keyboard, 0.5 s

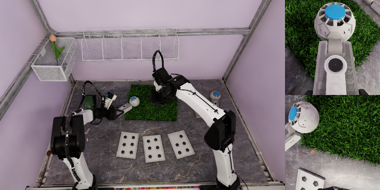R 53 697 530, -37 89 26, 93 36 8, 18. L -142 794 540, 78 46 41, 60 -41 -69, 46. Camera 878, -1 77 64, 100 1 0

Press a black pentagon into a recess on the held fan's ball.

R> a25 f13 w22 i2 j3 x7 L> x46
